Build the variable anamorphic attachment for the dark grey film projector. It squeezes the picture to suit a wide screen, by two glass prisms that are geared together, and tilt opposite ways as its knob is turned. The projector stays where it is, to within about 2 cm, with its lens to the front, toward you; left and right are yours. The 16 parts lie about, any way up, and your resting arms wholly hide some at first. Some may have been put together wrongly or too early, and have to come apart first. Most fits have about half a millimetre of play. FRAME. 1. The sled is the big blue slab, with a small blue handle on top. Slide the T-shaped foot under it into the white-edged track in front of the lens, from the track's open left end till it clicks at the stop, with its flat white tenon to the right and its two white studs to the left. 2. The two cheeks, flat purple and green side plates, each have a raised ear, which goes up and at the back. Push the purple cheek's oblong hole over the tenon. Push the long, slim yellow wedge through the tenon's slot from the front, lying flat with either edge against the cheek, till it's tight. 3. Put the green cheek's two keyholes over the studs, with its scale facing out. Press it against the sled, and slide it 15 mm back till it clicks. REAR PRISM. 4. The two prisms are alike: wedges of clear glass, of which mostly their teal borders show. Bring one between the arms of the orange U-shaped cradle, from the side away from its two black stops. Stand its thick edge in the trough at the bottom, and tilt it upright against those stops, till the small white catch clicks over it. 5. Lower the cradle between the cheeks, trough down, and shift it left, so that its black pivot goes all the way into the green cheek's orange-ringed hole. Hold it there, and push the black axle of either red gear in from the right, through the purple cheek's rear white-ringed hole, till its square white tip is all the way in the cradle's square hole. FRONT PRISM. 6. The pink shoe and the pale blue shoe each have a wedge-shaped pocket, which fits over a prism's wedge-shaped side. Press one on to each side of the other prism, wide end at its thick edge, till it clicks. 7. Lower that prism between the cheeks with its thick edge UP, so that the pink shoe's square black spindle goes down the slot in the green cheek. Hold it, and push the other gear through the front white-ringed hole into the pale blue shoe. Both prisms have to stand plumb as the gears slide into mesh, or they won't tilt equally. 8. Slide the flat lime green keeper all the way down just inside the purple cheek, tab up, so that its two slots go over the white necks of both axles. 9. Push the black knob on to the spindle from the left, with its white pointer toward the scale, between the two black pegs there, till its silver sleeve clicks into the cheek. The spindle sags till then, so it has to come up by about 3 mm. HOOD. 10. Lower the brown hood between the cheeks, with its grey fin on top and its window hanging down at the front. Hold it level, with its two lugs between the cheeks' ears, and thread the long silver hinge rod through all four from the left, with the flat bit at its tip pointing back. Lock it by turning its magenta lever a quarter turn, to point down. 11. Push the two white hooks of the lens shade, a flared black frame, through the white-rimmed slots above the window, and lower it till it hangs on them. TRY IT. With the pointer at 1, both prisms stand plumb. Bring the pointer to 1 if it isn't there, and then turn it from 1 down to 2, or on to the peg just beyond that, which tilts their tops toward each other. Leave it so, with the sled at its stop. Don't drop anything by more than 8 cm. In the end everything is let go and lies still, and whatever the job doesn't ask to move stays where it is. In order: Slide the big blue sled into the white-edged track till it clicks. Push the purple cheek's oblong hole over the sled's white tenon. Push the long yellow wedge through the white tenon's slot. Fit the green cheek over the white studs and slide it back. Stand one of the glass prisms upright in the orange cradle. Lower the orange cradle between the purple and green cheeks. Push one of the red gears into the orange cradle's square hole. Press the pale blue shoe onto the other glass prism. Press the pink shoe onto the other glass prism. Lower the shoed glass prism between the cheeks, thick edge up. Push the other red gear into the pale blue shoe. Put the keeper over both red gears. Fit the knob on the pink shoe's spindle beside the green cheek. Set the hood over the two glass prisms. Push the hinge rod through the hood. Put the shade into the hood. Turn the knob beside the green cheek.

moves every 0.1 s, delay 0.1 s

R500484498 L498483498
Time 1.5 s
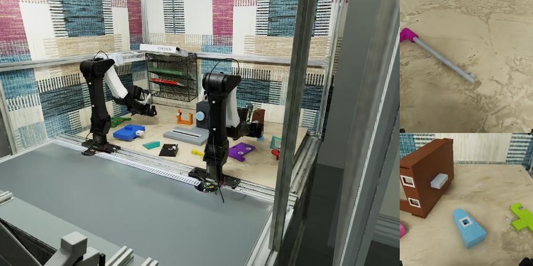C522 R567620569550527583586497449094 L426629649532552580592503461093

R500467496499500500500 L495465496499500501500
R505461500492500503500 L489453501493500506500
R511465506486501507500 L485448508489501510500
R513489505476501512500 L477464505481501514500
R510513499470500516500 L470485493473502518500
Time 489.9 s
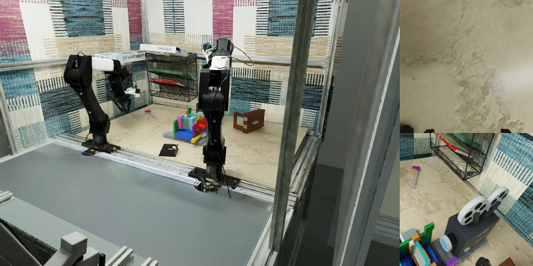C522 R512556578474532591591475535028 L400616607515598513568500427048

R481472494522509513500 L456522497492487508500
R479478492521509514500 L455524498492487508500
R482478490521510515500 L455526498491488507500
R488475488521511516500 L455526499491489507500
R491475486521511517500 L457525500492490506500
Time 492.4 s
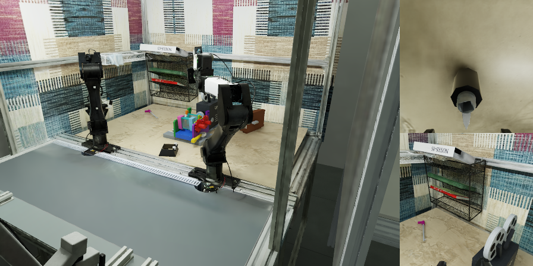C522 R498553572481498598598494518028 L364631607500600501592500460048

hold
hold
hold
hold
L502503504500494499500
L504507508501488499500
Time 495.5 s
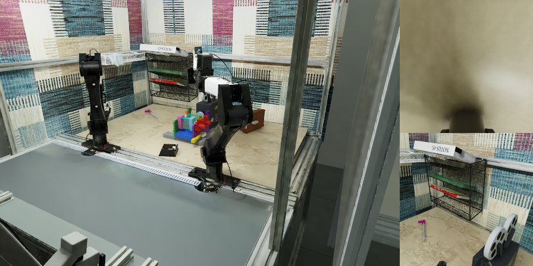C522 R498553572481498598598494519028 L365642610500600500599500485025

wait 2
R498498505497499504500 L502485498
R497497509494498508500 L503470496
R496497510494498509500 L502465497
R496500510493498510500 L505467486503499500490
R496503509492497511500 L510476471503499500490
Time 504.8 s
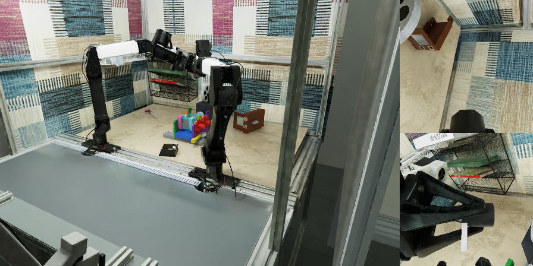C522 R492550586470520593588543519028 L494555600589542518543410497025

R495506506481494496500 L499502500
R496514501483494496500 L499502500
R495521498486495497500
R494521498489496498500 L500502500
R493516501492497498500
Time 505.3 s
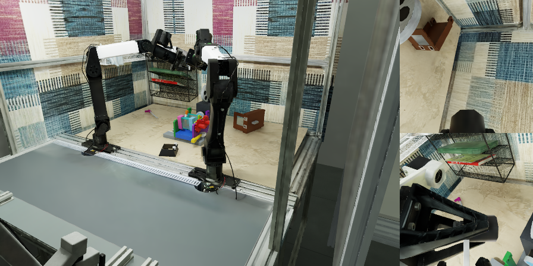C522 R492549590468535588589542516028 L494555600589542518543410497025

R493510504495497499500
R495505502497498499500
R497503500
R497501498
R497501498
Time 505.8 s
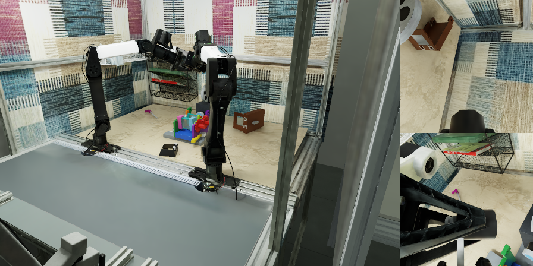C522 R491552592467539586589542515028 L494555600589542518543410497025

R497501498
R497501498
R497501498
R497501499
R497502499
R498501499
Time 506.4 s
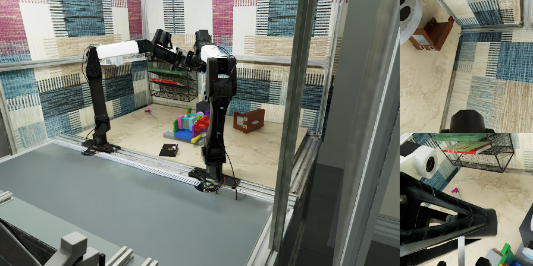C522 R491552591467540585590542515028 L494555600589542518544410497025

hold
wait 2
R499502503500500500494
R498503506500499500494
R498505508
R497504509
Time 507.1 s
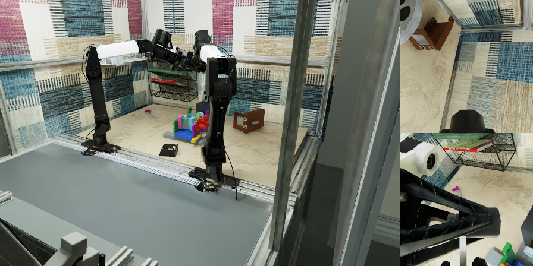C522 R490553592466541585589542516022 L494555600589542518544410497025

R499500508
R499498508
R498497509503499501500
R498496509503499501500
R499496507503499501500
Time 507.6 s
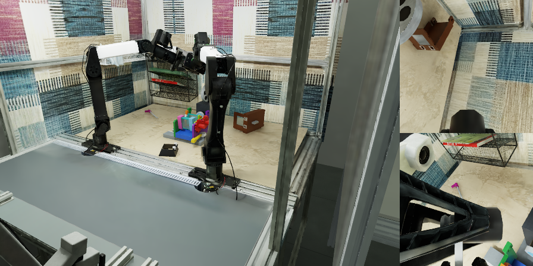C522 R489556594465543583589542516022 L494555600589542518544410497025

R500494505503500501500
R501491504504500501500
R502492504504501501500
R502492504504501501500
R502493503503501501500
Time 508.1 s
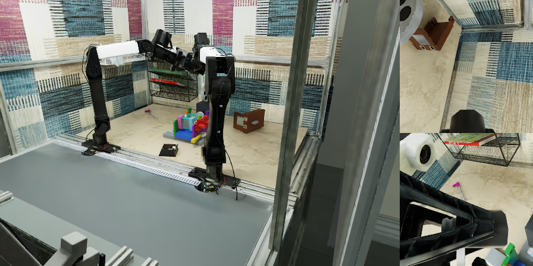C522 R488556594464542583589542517022 L494555600589542518544410497025

R502496502502501500477
R501498501501500500477
R501499500500500500493
R501499500500500500495
R500499500500500500495
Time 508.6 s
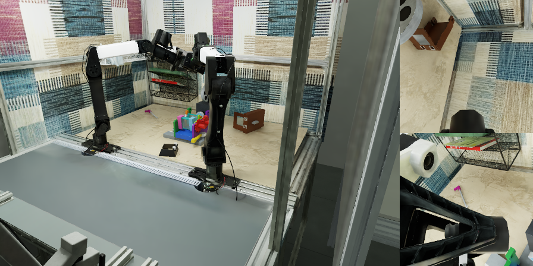C522 R489555595464541584589542517005 L494555600589542518544410497025

R500498500500500500495
hold
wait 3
L500500499501500500516
L500499499501500500516
L492496499500500500512
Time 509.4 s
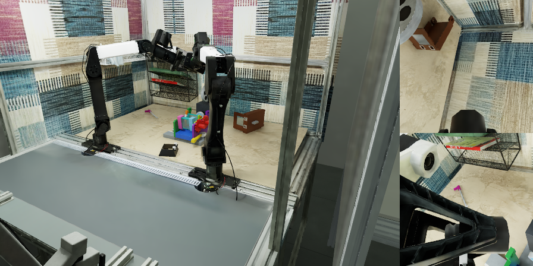C522 R489554595464541584589542518005 L494555600589542518544410497033

R500503500 L484491499
R500504500 L472486496
R500504500 L461480493
R504509498500497493495 L466482493
R507515496500494486495 L477487494
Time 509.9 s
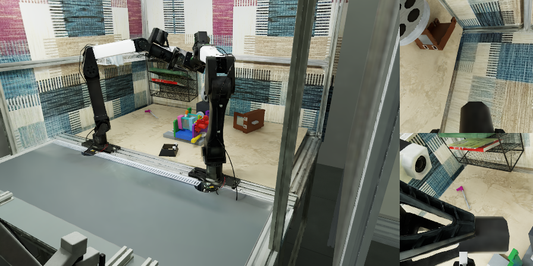C522 R488554595463540584589542519005 L488552600588543519544410498040

R510520494501491480495 L490495496
R510525491499489477495 L495501498
R508529488498487476495 L496500498
R507529485498486475495 L497498499
R505529484498485475495 L497498499
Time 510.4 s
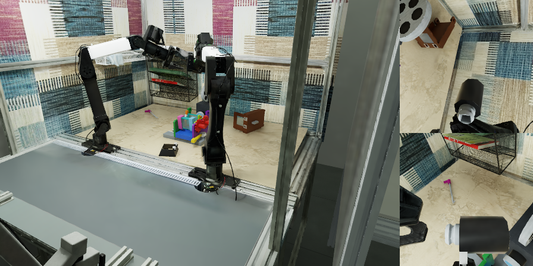C522 R492557595465544583594520529006 L485551599588543519544410498040

R504528482498484476495 L498497499
R502526482498483476495 L498497499
R501525481498483477495 L498497499
R497525480498482477495 L498496499
R495526479498481478495 L498497499
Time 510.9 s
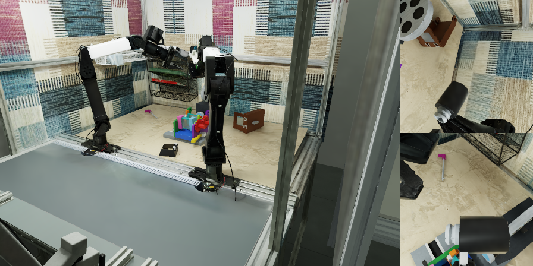C522 R494564592465553577589493545006 L485551599588543518544410498040

R493526478498481478495 L499498500
R493525478498481479495
R491524478498481479495
R489524477498480479495
R489524477498480479495
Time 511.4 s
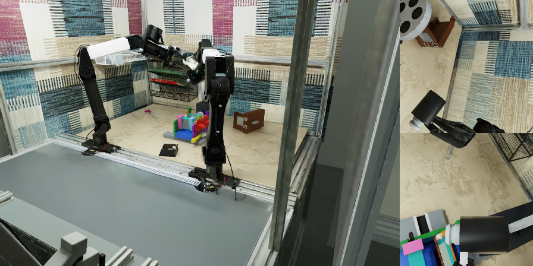C522 R492571588465561571573471561006 L484550599589542519544410497040

R490525477498481479495
R491525477498481479495
R491525477498481479495
R491525476498481480495
R492525476498481480495
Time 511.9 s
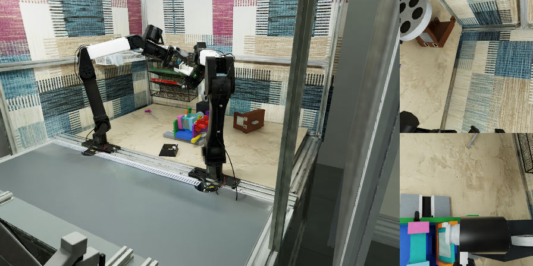C522 R487576584464567565548454575006 L484550599589542519544410497040

R492525476497481480495
R492524476497481480495
R493524476498480480495
R494525476497480480495
R495527475497480480495
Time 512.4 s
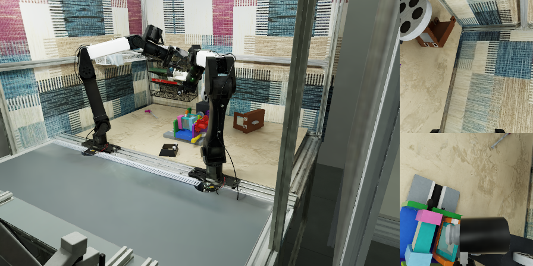C522 R483581579465573559517443581006 L484550599589542519544410497040

R495526474497480480495
R498523478496485485495
R499521479495486486495
R500520480496487487495
R499520479495487487495
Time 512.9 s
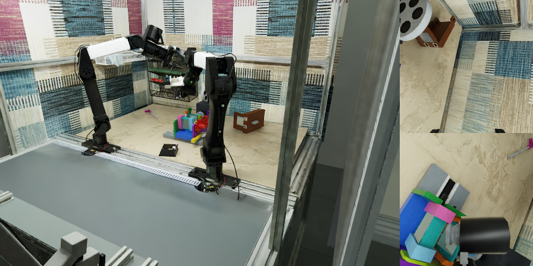C522 R480585575466577554490440580006 L484550599589543519544410497040

R500519481495491490495
R501519482494491490495
R501520481494491490495
R500520480494490489495
R500520480494489489495
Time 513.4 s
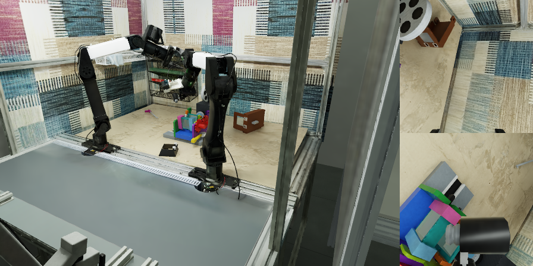C522 R479586572467579551475440576006 L484550599589543519544410497040

R501520482494492491495
R503518484493495493495
R504517485493498495495
R504516486493499496495
R503516487493499496495
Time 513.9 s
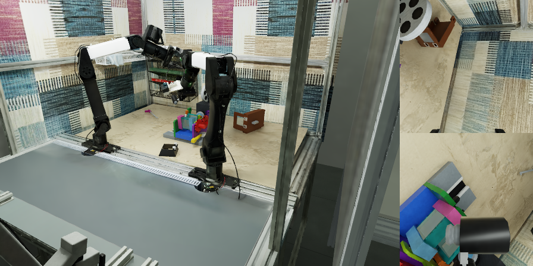C522 R478588571468581550466441574006 L484550599589543519544410497040

R503515487493499496495
R503513488494499497495
R502508492496500498495
R502505495
R500501498
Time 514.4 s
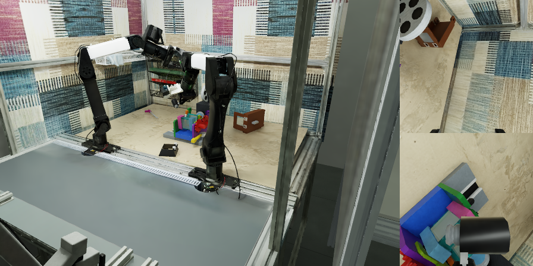C522 R479591568471584545464447576006 L484550599589542519544410497040

hold
hold
R500498501
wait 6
L499511496503506504508
L498522493505511507508
L496532490507517509505
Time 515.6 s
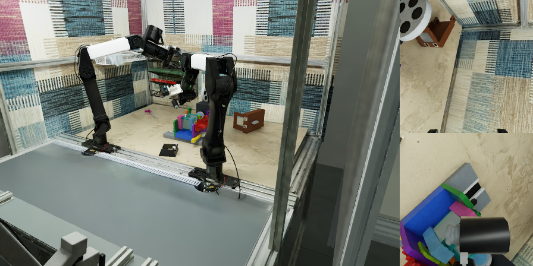C522 R479592567471585544463447577006 L484551599589543518544411495045

L494537487508520510500
L492537483508522510500
L490536480507524509500
L488535479506525508500
L486534478506526507500
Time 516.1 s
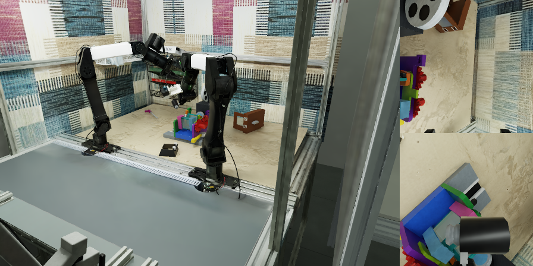C522 R479592567471585544464447577006 L482564595586551502550417477048

L485533476505527505500
L484532475504527504500
L482531474503527502500
L481529473502527500500
L480526472501528498500
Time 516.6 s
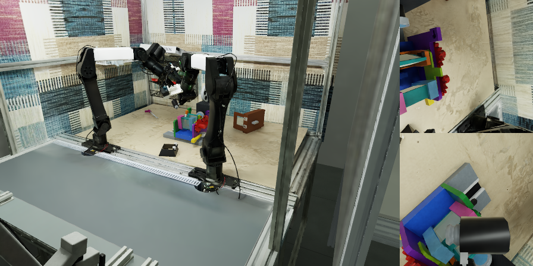C522 R479592567471585544464447577006 L477577590581556482545421457048

L480522471500527496500
L485513476499521496500
L485511477498519495500
L485508479497517494500
L484509480497516494500
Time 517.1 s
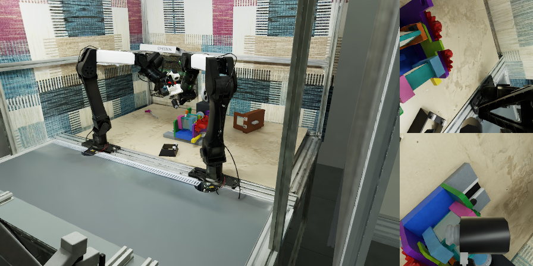C522 R479592567471585545464447577006 L472584583577553463528421445048

L487506482496512496500
L489503483496511496500
L489501484496510496500
L488502485496509496500
L488503485495509496500
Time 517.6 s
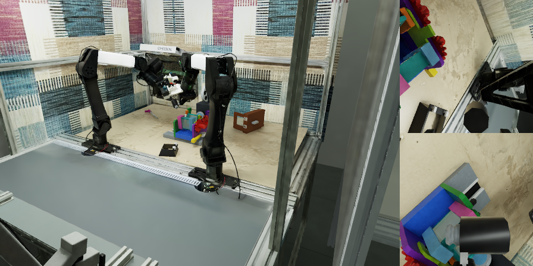C522 R479592567471585545464447577006 L469587580575548454516420442048

L488502485495509496500
L489500486495508496500
L491499488495506497500
L493498489495505499500
L494498490495504500500
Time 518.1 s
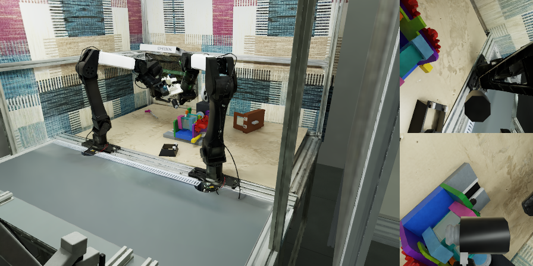C522 R479592567471585545464447577006 L467588578574544449507419442048

L495497491495503501500
L495498492495502501500
L496498494495501501500
L497498496497501501500
L498499497
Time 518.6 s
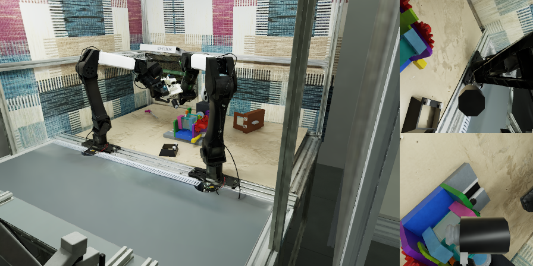C522 R479592567471585545464447577005 L466588576573542445506417444048

hold
hold
hold
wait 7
L508503495
L513505490500501500500
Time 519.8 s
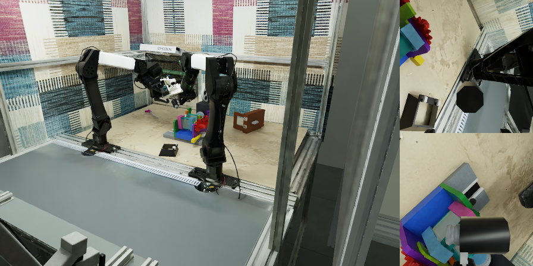C522 R479592567471585545464447577005 L465588576572542445506416445048

L516508488
L515510488
L513511492500499501500
L511509495
L509507497
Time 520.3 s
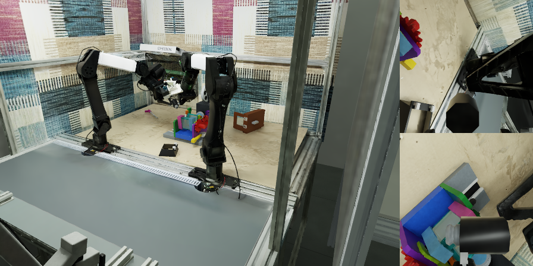C522 R479592567471585545464447577005 L470589571571540442504416446048

L508507497
L508508496
L508509495
L508509495
L507508498
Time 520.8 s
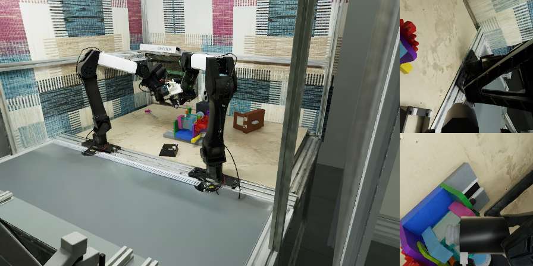C522 R479592567471585545464447577005 L473590569571540442504416447048

L505507499
L503507500
L502507500
L502507499
L502507499
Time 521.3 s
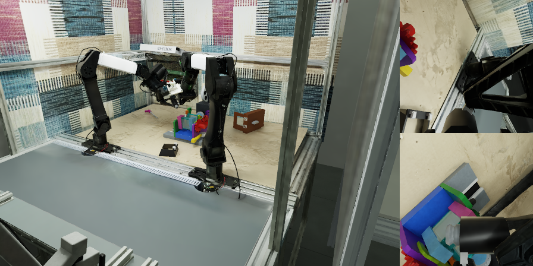C522 R479592567471585545464447577005 L474590569572540443504416446048

L501506500501499501464
L501503501500499500464
L501501501500500500481
L501500500500500499488
L500500500500500499488
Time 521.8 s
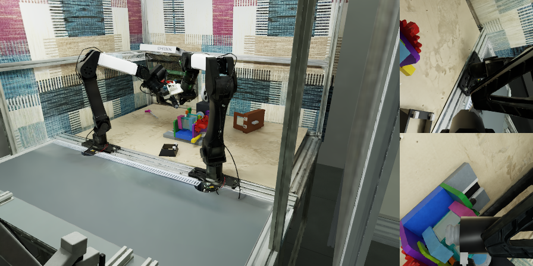C522 R479592567471585545464447577005 L474592569572541444506416446025

L500499500500500499488
hold
hold
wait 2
R499500500500500500516
R499500500500500500516
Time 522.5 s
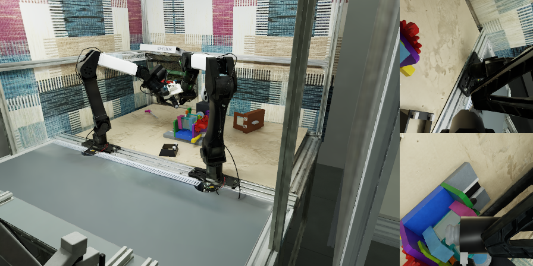C522 R479592567471585545463447577006 L474592569572541444505416446025

R503493497500500500512
R507487492
R511477485 L499500508495495503490
R514471477 L497501515490489506490
R512478481 L496503520485485509490
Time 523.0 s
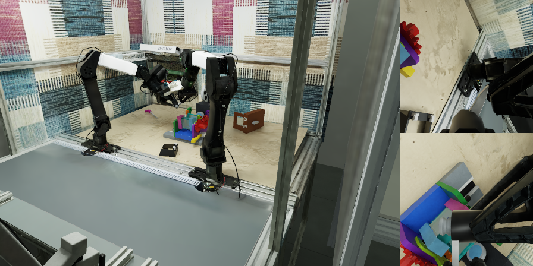C522 R480586567470583547465445575020 L474592569573540444507415447025

R509493483496499498500 L495502523483483510490
R506509487494499497500 L496499522482483509490
R504515491493499496500 L496498521482483508490
R504513493494499496500 L495500521481483507490
R504513493494499496500 L495501521480483507490
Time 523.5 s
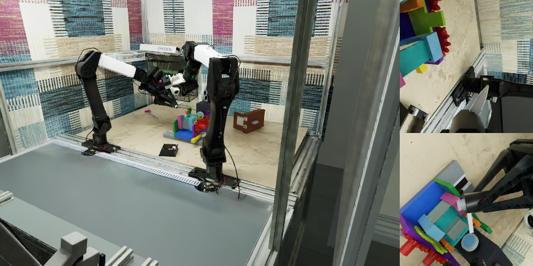C522 R481579564469582549466442574020 L472595578579540453527409469025

R503512494495499497500 L495503521480483506490
R502509497496500498500 L495504521479483506490
R502508499498500498500 L494507521479483505490
R501507500 L494508521479484504490
R501505501 L493512520480484503490
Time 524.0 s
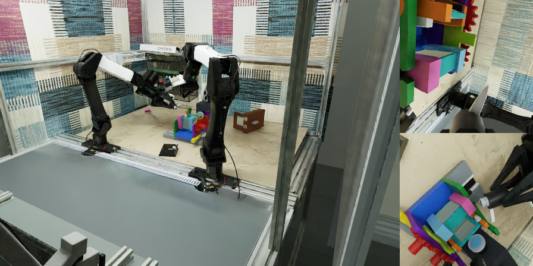C522 R482581562470584545464446576020 L469600586585537462540408500025

R501502502 L493513519480484503490
L491516518479484503490
L491517518479484502490
L490519517479484501490
L489520515479485501490
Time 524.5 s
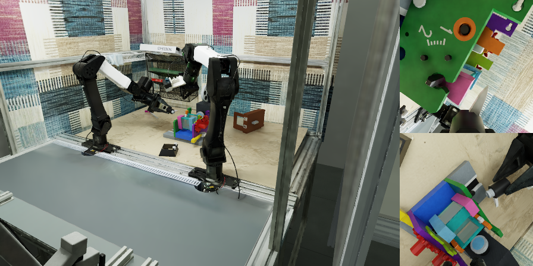C522 R482582562471585545463447577020 L464609592590534472542415532025

L494513511485490500490
L496511509487491500490
L497511507489493499490
L495514506489492500490
L496514506489493500490
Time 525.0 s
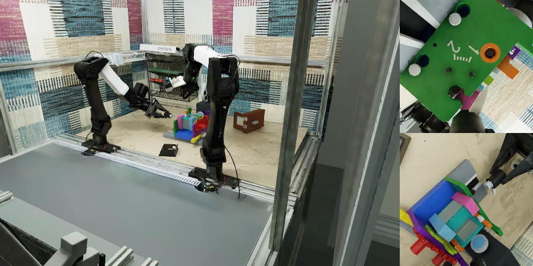C522 R482582562471585545464447577020 L461616595593531479538424553025

L498508506492495499490
L501505505496497499490
L503505503498498499490
L504507500
L504510499
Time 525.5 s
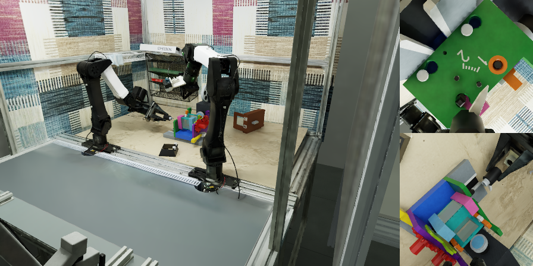C522 R482582562471584545464447576020 L460619596594529482534427559025

L504511499
L504508500
L504505501
L503503502
L502503501
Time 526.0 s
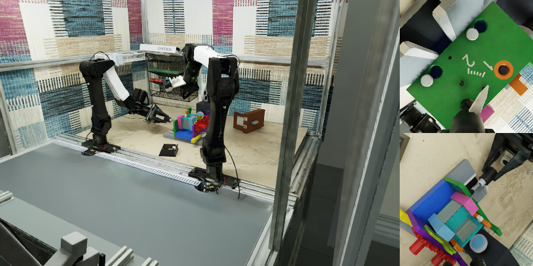C522 R482582563471584545464447576020 L461621595594529482534427560025

L502504501
L501505501
L501504501
L501502501
hold
